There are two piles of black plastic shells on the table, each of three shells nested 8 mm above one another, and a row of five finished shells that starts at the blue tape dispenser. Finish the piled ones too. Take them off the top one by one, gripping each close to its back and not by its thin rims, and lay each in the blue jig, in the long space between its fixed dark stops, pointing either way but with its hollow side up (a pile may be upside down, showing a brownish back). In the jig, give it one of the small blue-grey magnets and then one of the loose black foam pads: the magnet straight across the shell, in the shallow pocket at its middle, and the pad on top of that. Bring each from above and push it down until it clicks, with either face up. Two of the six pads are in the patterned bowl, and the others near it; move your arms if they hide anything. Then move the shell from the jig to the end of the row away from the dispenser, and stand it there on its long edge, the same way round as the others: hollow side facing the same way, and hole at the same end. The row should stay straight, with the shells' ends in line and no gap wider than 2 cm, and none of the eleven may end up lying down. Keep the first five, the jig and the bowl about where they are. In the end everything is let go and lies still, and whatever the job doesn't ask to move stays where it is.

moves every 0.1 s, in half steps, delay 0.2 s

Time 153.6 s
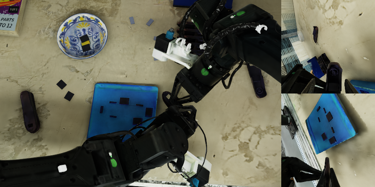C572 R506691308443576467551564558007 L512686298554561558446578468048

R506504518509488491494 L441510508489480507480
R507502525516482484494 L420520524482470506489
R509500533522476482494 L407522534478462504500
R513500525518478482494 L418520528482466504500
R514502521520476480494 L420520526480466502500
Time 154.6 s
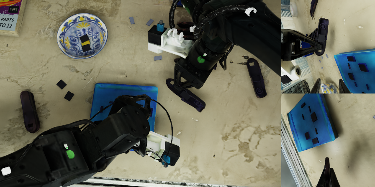C572 R509693317460587473545545577007 L490683305539567563463574444029

R517502524520476478494 L427524513476470500500
R519502528522474476494 L423524514472468499500
R514500523518480480494 L435522511476474500500
R515500527520478478494 L433520511476470500500
R517502528522474476494 L433518509472468499500
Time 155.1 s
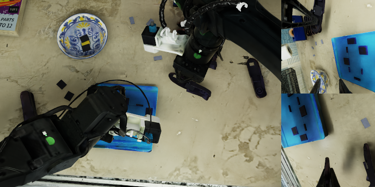C572 R511694323474595480536528589007 L474684312526574562481567429029

R518502538525470473494 L421516518469460495500
R518502540527468471494 L418508522469456493500
R520500542529466471494 L426500522471458491500
R522500542531466469494 L430500519471460491500
R517506532524476475494 L433504517469460491500
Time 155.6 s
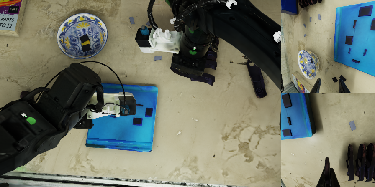C572 R512695328488599490525513596007 L461687316515581557500557418029

R511512525516486484494 L435510513467460493500
R506514519509494491494 L439514510465458492500
R503514512506498495494 L439512508465458492500
R505514506 L441512508465458492500
R504512504 L444510508465458492500
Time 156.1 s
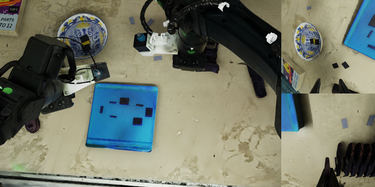C572 R514697332498600499513501599007 L446686321505588548528545415029

R504508504 L448512503465458492500
R503504506 L450512501465456490500
R504504504 L454512499465456490500
R504504504 L458510498465456490500
R504504502 L473510493471468493500
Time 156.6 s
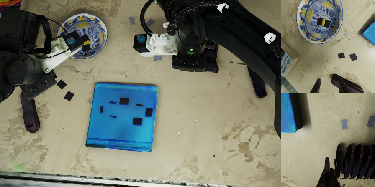C572 R514698332498600500513500599007 L435687326498594534554530421029

R502504502 L477510488471470493500
L478510486471470493500
L477508490471470493500
L479510490473470493500
L482510486473472493500
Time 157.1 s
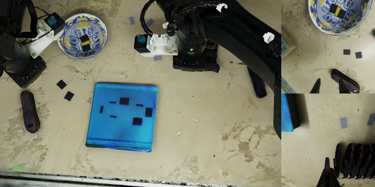C572 R515698333500600500513500599007 L429687328496597522571518432029

L484510486471470493500
L488508485475476492500
L488508485473470493500
L488508483469464491500
L492508485471470493500
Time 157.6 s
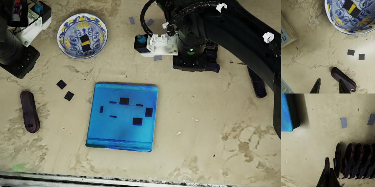C572 R515698333500600500513500599007 L425687330497599513583510445029

L496508482477480494500
L500508476481490496500
L500506478484494498500
L498506482486496497500
L498506482486498497500
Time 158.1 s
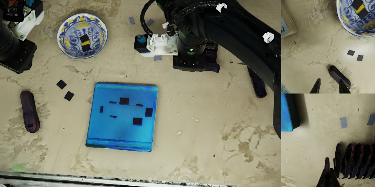C572 R515698333500600500513500599007 L424687330498600506589504455029

L499506486488498499500
L499504490492500499500
L499502494
hold
hold
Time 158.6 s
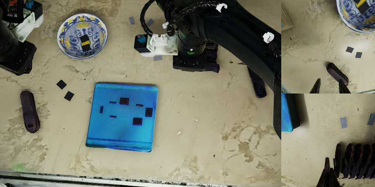C572 R515698333500600500513500599007 L424688328499600501590501456029

hold
hold
R500514500
R500526500500500498494
R500536500
R500534500
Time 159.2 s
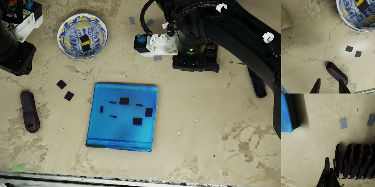C572 R515699333500600501513499599007 L424688328500600500590500456029

R500530502
R502524504
R502522504
R502518502
R504518502
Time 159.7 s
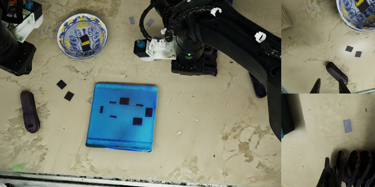C572 R515704333500600500513500599007 L424688328500600500590500456029

R504520502
R504518500
R504514502
R504508502
R504504502
